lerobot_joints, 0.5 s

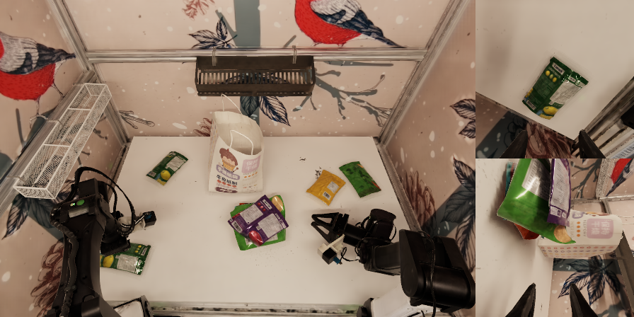R joints -11 91 16 48 -69 -111, 293 -200 100, 49 86 -17, 16 11 98, 34. L joints 22 67 60 -73 2 87, 199 379 157, 15 5 -99, -89 -42 -16, 50. Camera -120 22 909, 64 3 -77, 2 -100 -2
{"right_j1.pos": -11.2, "right_j2.pos": 90.9, "right_j3.pos": 15.9, "right_j4.pos": 48.4, "right_j5.pos": -69.1, "right_j6.pos": -110.7, "right_grip.pos": 38, "left_j1.pos": 22.4, "left_j2.pos": 67.2, "left_j3.pos": 60.2, "left_j4.pos": -72.9, "left_j5.pos": 1.9, "left_j6.pos": 86.7, "left_grip.pos": 54}

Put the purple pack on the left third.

{"right_j1.pos": 0.1, "right_j2.pos": 96.7, "right_j3.pos": 15.8, "right_j4.pos": 60.0, "right_j5.pos": -72.7, "right_j6.pos": -110.6, "right_grip.pos": 39, "left_j1.pos": 22.4, "left_j2.pos": 67.2, "left_j3.pos": 60.2, "left_j4.pos": -72.9, "left_j5.pos": 1.9, "left_j6.pos": 86.7, "left_grip.pos": 55}
